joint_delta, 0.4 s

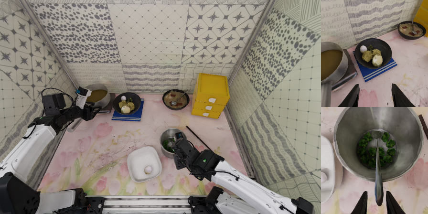R joints 46 57 43 -50 14 26, 191 -162 124, 46 14 -88, 29 -96 0, 29. L joints 8 79 65 -22 33 22, 405 274 252, 75 -45 -48, -51 -86 2, 50. Camera -46 -58 800, 63 -1 -78, 0 -100 1

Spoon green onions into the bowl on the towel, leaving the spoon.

R488508492532506495499 L500500500500500500501
